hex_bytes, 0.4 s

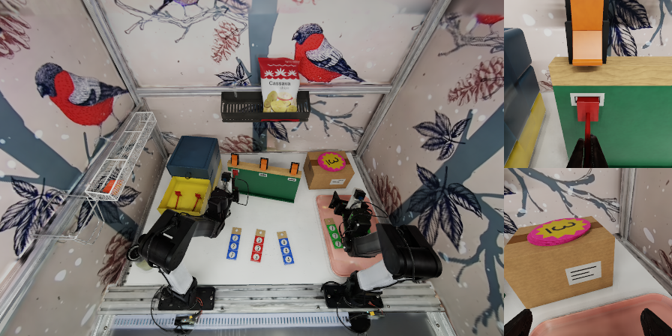R 410 772 482, 19 15 97, 97 10 -21, 96. L -93 737 543, 21 14 97, 98 1 -21, 5. Camera 899, -1 77 64, 100 1 0

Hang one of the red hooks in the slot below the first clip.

80080080080080080000080F7FE80D7FE80C800A5B
